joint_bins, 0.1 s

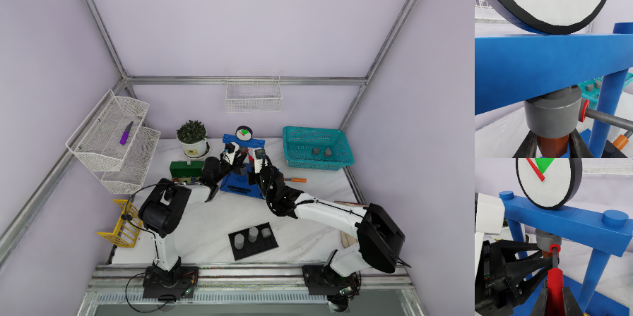R joints 48 88 55 19 30 7, 370 -12 244, 93 30 -21, 31 -95 0, 14. L joints -25 108 53 57 18 0, 449 27 208, 72 -70 3, -70 -72 0, 28. Camera -117 57 869, 63 -1 -77, -1 -100 0

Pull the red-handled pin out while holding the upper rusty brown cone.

128 128 128 128 128 128 0 128 128 128 128 128 128 53
